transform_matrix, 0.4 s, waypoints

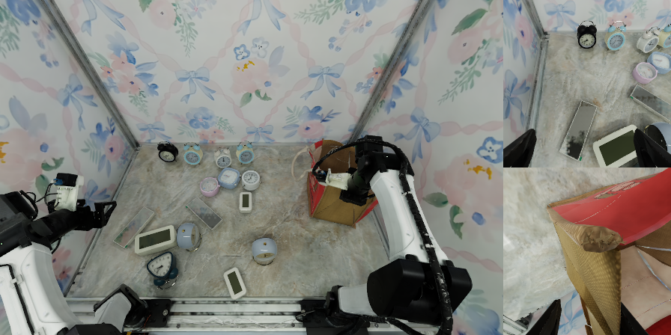R 313 -369 216, 29 -13 -95, 88 -36 32, 49. L 246 404 260, 79 -7 -60, -7 -100 2, 92. Camera -46 -48 796, 63 0 -78, 0 -100 0
right matrix: 0.382 0.878 0.288 0.313 0.924 -0.359 -0.131 -0.369 -0.011 0.316 -0.949 0.216; gripper: 0.049
left matrix: 0.603 -0.074 0.794 0.246 -0.025 -0.997 -0.074 0.404 0.797 0.025 -0.603 0.260; gripper: 0.092

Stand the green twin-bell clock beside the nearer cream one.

right matrix: 0.462 0.814 0.353 0.299 0.886 -0.442 -0.139 -0.370 0.043 0.377 -0.925 0.294; gripper: 0.050
left matrix: 0.853 0.122 0.508 0.226 0.279 -0.929 -0.244 0.318 0.442 0.349 -0.826 0.209
